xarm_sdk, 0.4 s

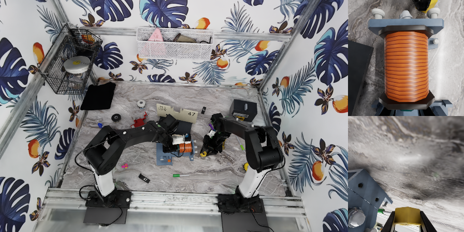R 241 -152 34, -26 43 -86, -30 -89 -35, 30. L 256 2 54, 4 -44 -90, -100 -10 0, 26. Camera -144 17 936, 56 0 -83, 3 -100 2
right.set_servo_cartesian([241.0, -151.6, 34.3, -157.9, 21.1, -10.5])
right.set_gripper_position(273)
left.set_servo_cartesian([255.5, 1.7, 54.3, 180.0, -26.0, -84.5])
left.set_gripper_position(239)

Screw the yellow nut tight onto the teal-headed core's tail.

right.set_servo_cartesian([252.8, -149.3, 46.7, -145.4, 5.9, 4.8])
right.set_gripper_position(140)
left.set_servo_cartesian([255.6, 1.7, 54.3, 180.0, -26.1, -84.5])
left.set_gripper_position(114)
